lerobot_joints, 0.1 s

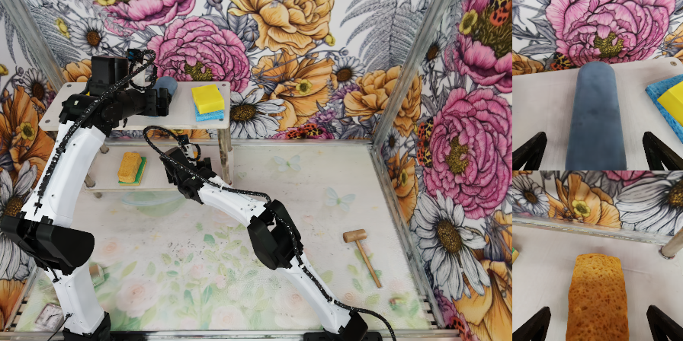R joints 48 145 132 -26 31 22, 503 132 139, 83 16 -54, 19 -98 0, 93. L joints -13 111 132 -51 -3 -2, 519 195 396, 86 -14 -49, -16 -99 1, 93. Camera -139 -68 880, 64 -2 -77, -1 -100 1
{"right_j1.pos": 48.5, "right_j2.pos": 145.3, "right_j3.pos": 132.5, "right_j4.pos": -25.6, "right_j5.pos": 30.5, "right_j6.pos": 22.1, "right_grip.pos": 99, "left_j1.pos": -12.6, "left_j2.pos": 110.6, "left_j3.pos": 132.4, "left_j4.pos": -51.0, "left_j5.pos": -3.1, "left_j6.pos": -2.1, "left_grip.pos": 99}

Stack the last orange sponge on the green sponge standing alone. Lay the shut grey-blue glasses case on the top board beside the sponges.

{"right_j1.pos": 51.2, "right_j2.pos": 134.0, "right_j3.pos": 118.5, "right_j4.pos": -21.2, "right_j5.pos": 33.2, "right_j6.pos": 24.6, "right_grip.pos": 100, "left_j1.pos": -13.2, "left_j2.pos": 104.1, "left_j3.pos": 132.1, "left_j4.pos": -56.3, "left_j5.pos": -3.9, "left_j6.pos": -2.0, "left_grip.pos": 100}
